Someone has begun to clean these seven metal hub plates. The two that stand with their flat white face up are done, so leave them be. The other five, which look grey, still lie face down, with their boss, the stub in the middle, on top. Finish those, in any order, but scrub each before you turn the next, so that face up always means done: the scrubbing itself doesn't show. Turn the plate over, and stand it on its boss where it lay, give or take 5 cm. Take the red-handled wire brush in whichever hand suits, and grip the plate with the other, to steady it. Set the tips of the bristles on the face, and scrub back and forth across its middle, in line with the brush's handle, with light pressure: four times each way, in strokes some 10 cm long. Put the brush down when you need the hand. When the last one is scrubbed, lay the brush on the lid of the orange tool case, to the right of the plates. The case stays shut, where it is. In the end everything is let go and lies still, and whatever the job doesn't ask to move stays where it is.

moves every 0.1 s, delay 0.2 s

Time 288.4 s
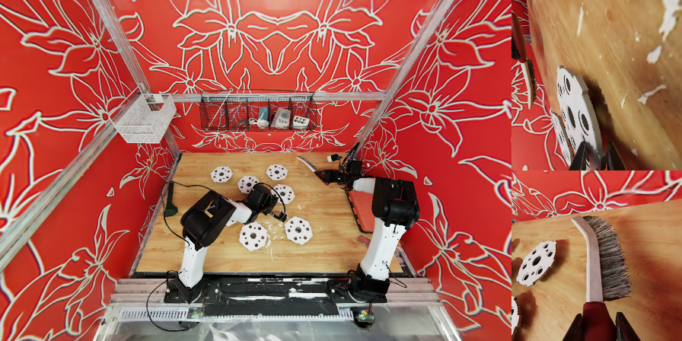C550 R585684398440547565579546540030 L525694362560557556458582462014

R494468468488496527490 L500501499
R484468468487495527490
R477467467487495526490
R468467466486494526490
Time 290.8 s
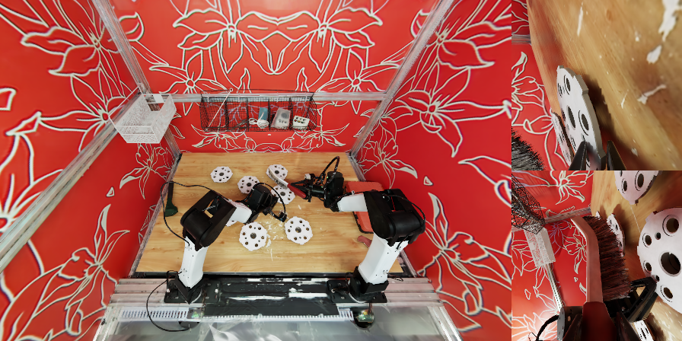C550 R540669364408519534510596473030 L525694362560557556458582462014

R496501495505499501490
R497501496506499501490
R498502496506499501490
R498504496506499500490
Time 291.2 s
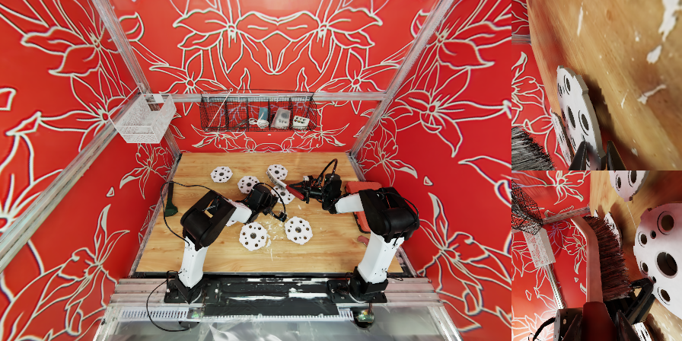C550 R539671364408519533509596472030 L525694362560557556458582462014

R498503495506499500490
R498500496506499500490
R498497495506499500490
R498496495506499500490
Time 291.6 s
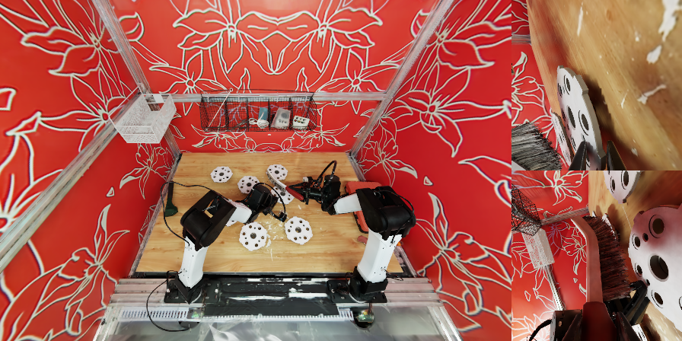C550 R539674364408519534509595472030 L525694362560557556458582462014

R497496495506499500490
R498496495506499500490
R497495495506498500490
R498495496505498500490
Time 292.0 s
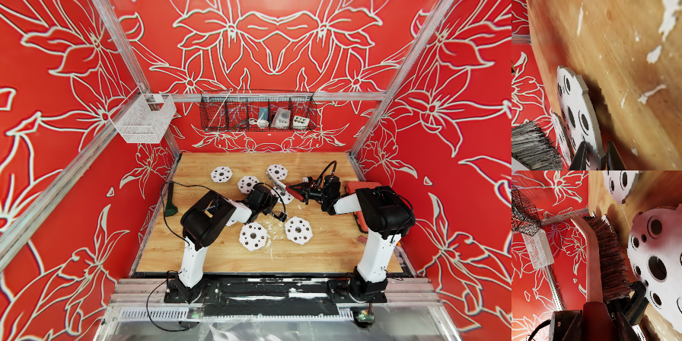C550 R539674364408519534509596472030 L525694362560557556458582462014

R498495498505499500490
R499495498504499500490
R499496499
R500497500
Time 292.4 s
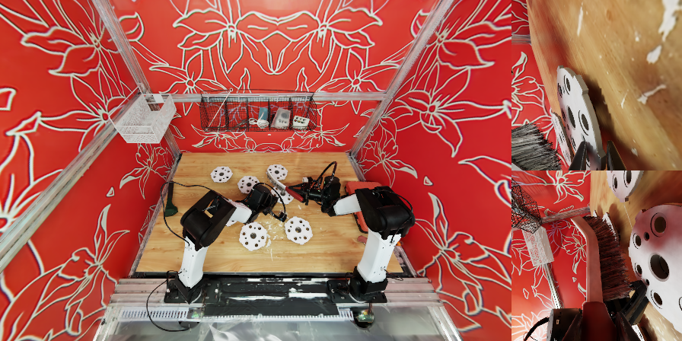C550 R538674363408518534509596475030 L525694362560557556458582462014

R500497500
R500497500
R500497500
R500497500
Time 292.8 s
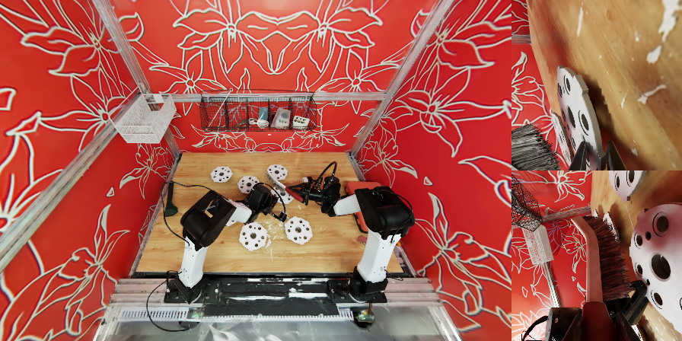C550 R538674363408517534509597477030 L525694362560557556458582462014

R500497500
R500497500
R500497500
R500497500
R500498500
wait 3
R500503501
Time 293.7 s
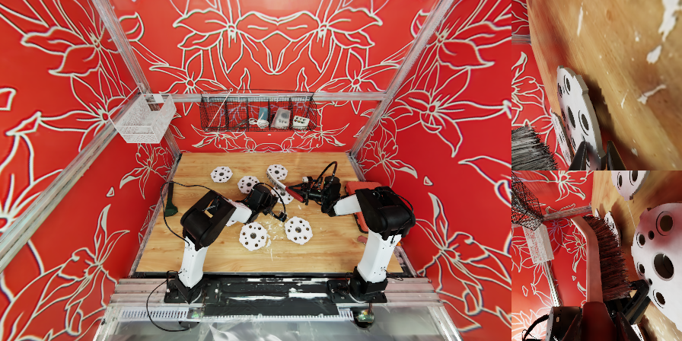C550 R538673363407517534509597477030 L525694362560557556458582462014

R501506501
R501513502
R502518502
R502519502
R502522502
R502519502
R503519503
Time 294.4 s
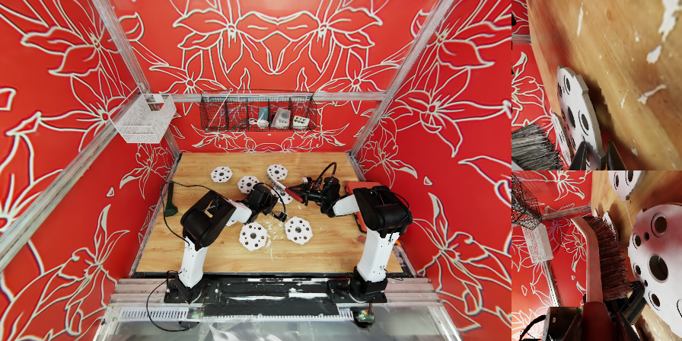C550 R538675363407517533509597477030 L525694362560557556458582462014

R503519503
R502516502
R502516503
R502516503
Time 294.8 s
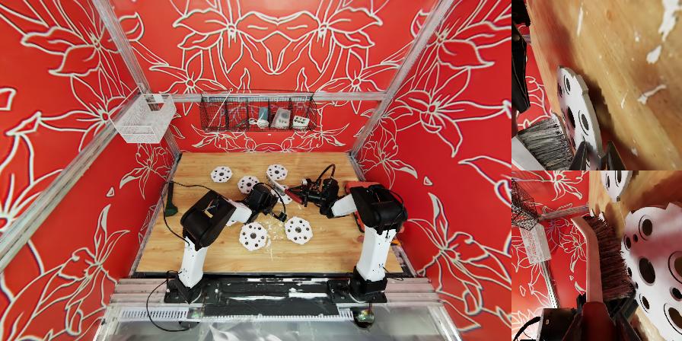C550 R538678363407517533509597477030 L525694362560557556458582462014

R503515503
R502513503
R502513502
R502513502
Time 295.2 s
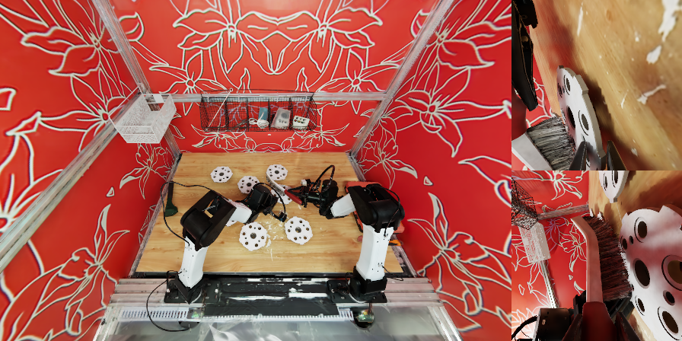C550 R538679363407516533509597478030 L525694362560557556458582462014

R502513502
R502512502
R502512502
R503511501496501500490
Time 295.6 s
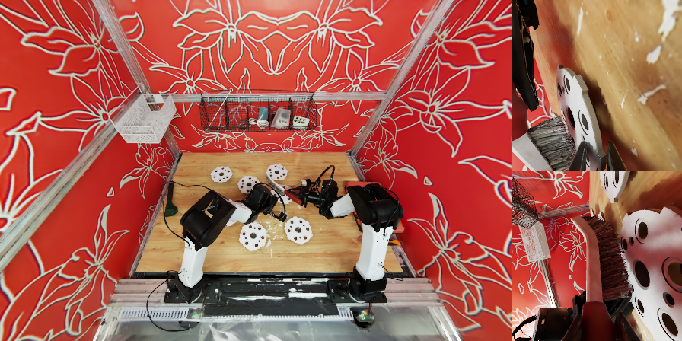C550 R538680363407515532509598480030 L525694362560557556458582462014

R503510501496502500490
R503509500495502499490
R502509500495502499490
R502508500494502499490
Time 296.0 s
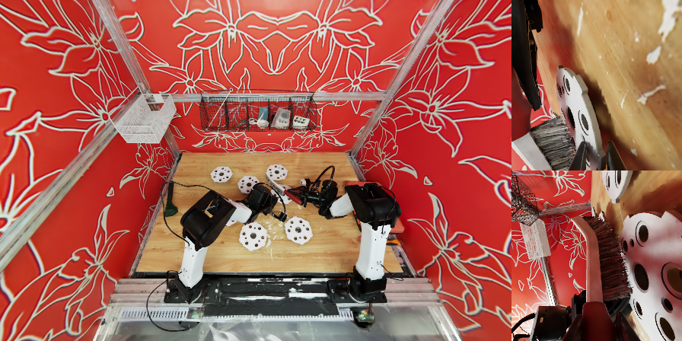C550 R538680363406514532509598482030 L525694362560557556458582462014

R502508500494502499490
R502508499495502499490
R502508499495502499490
R510506492495502499490
R519504485495502499490
R527503475496502499490
R530503467496501500490
R528503462497499500490
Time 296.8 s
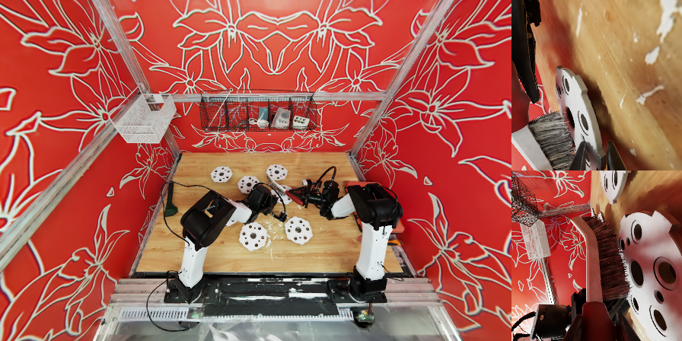C550 R541680362407515533509598482030 L525694362560557556457582462014

R525502459497497501490
R524502457497496501490
R523502456497495501490
R509502472498495501490
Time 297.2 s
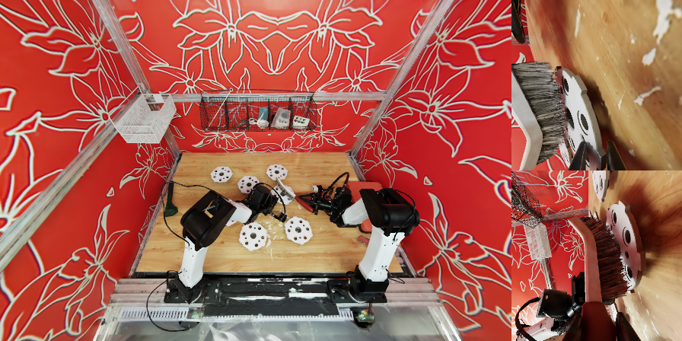C550 R551681354409516537509598480030 L525694362560557555457582462015

R495501487497495502490
R484501499498495502490 L500499502
R480501505498496502490 L499499502
R477501509498496501490
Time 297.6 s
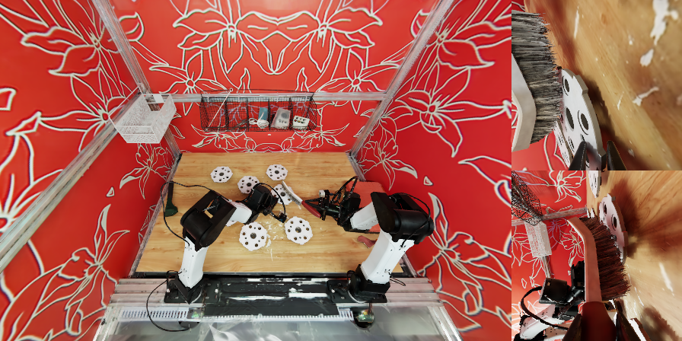C550 R557681348409516537509597479030 L525694361560558555456582463015

R478501512498497501490
R479501514 L500499502
R480501515 L500499502
R480501516 L500499502
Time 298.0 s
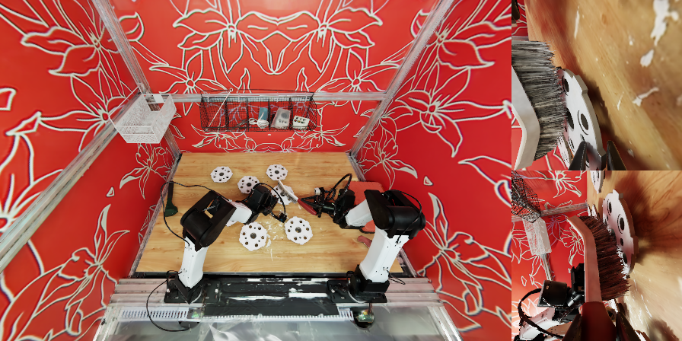C550 R552681351407515533509598480030 L525694361560558555457582462015

R481501516 L500499502
R482500517
R482501518
R481501519
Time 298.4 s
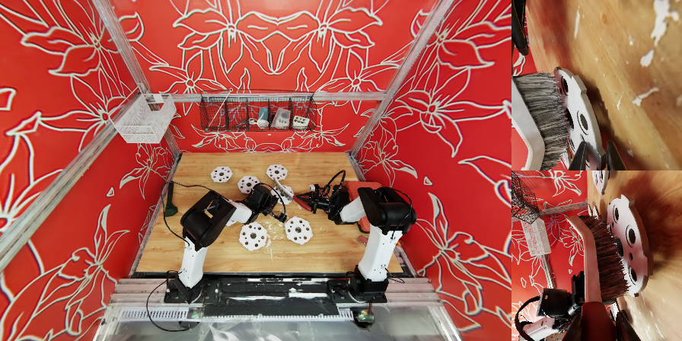C550 R547681356406515532509597479030 L525694361560558555457582462015

R481501518
R481501517
R481501516
R495501500
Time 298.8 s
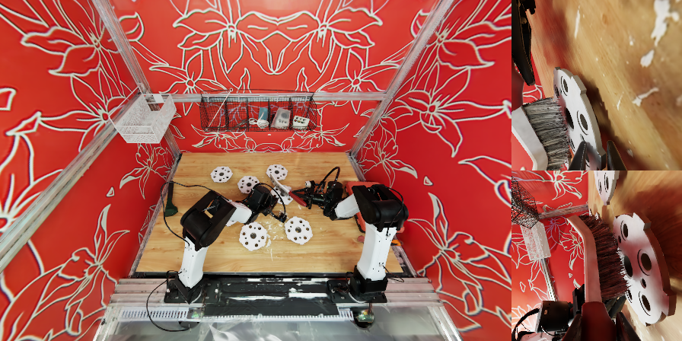C550 R543681362407516532509597479030 L525694361560558555457582461015

R508501484
R519502471
R523501462
R526500460498498501490
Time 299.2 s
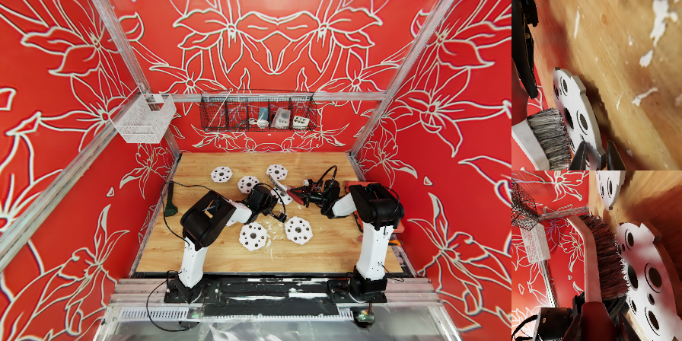C550 R542681363407516534509598480030 L525694361560558555457582461015

R525501459498497501490
R524500458498496501490
R523501457498496501490
R509500472498496501490
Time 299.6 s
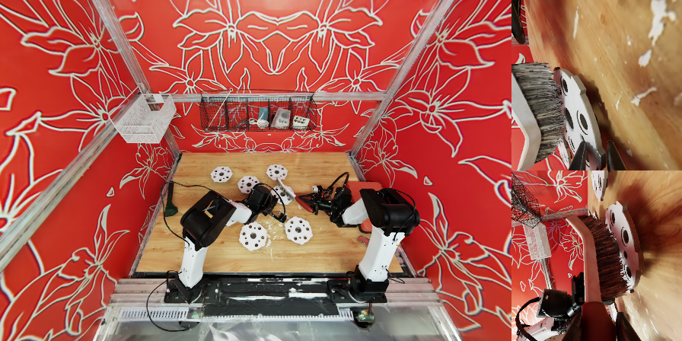C550 R551681353408516537509598480030 L525694361560558555457582462014

R495500487498495502490
R485500501498495502490
R480500507498496502490
R477500510498496501490
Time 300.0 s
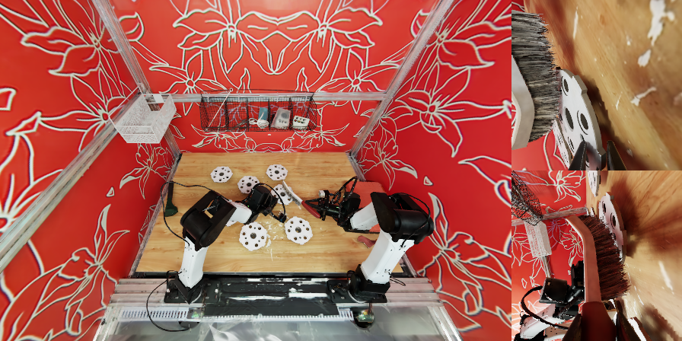C550 R557681348408516537509597479030 L525694361561558555456582462014

R478500512
R480500514
R481500516
R481500517
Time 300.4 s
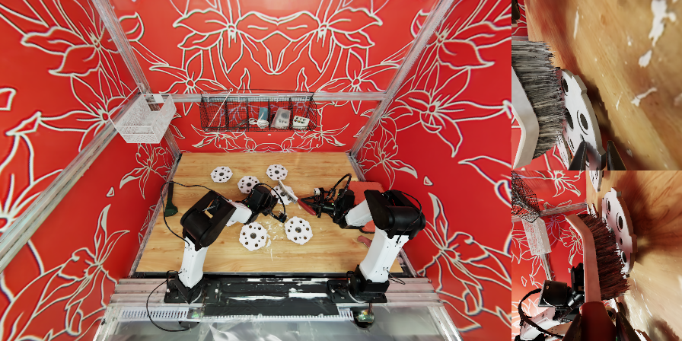C550 R552681351407516533509597479030 L525694361560558555457582462014

R481500518
R482500519
R483500519
R483500518
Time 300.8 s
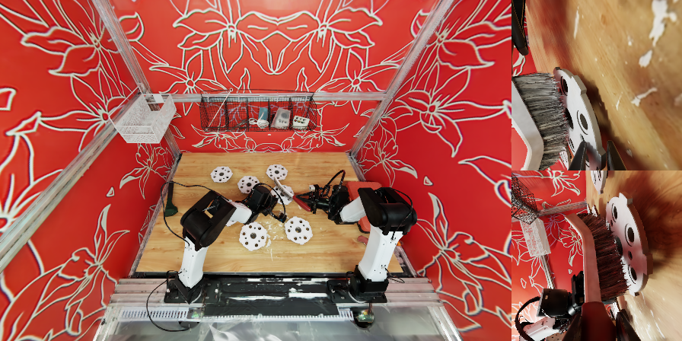C550 R547681356406516532509597478030 L525694361560558555457582461014

R485500515
R486500513
R489500508
R490500506
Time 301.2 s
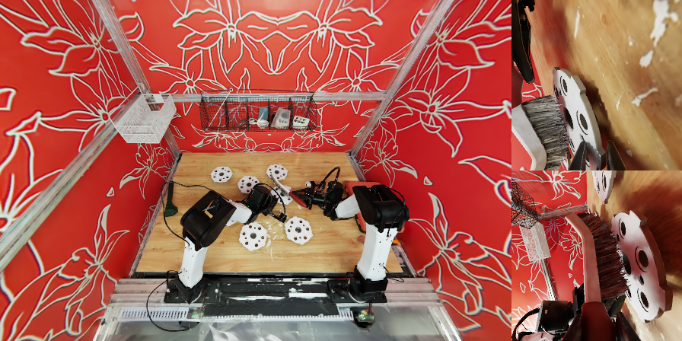C550 R543681361407516532509597478030 L525694361560558555458582461014

R490500506
R488500507
R488500508
R488500507
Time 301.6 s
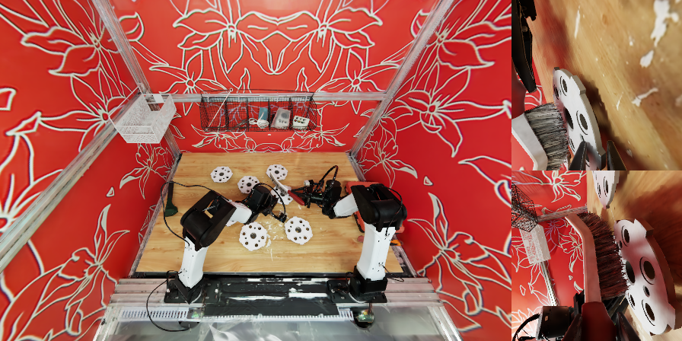C550 R542681363407517533509597477030 L525694361560558555458582461014

R490500504
R492500502
R493500500
R493500500
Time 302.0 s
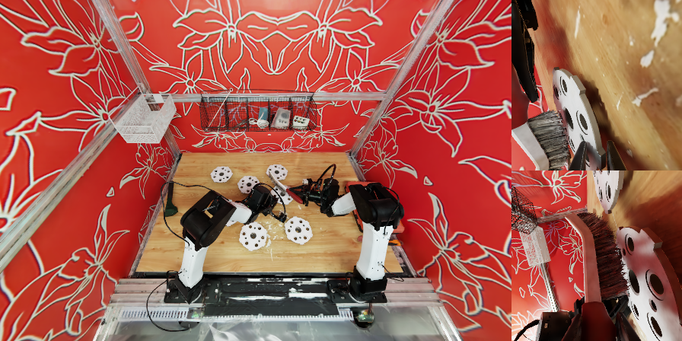C550 R541681365407517533509597477030 L525694361560558555458582461014

R493500500
R493500500
R494500500
R494501499
R495500499
R497500498
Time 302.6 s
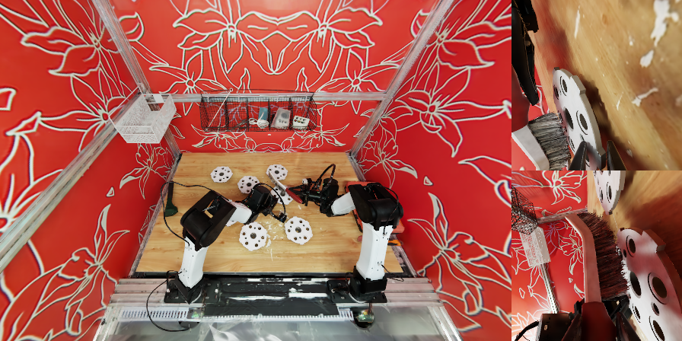C550 R540681366407517534509597477030 L525694361560558555458582461014

R498500497
R499500497
R508505486
R517511475
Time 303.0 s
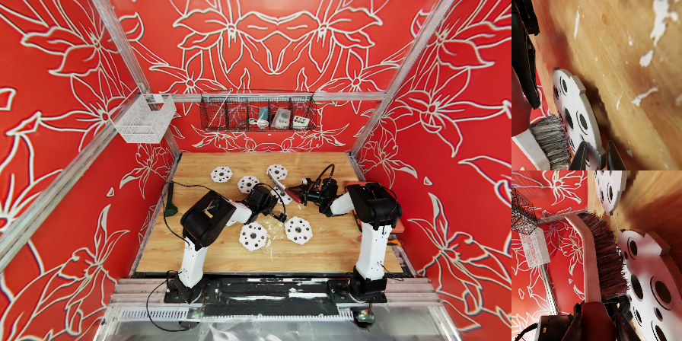C550 R539681366408517534509597477030 L525694361560558555457582461014

R516511477
R521509471
R527507467496499501490
R532507460495499501490
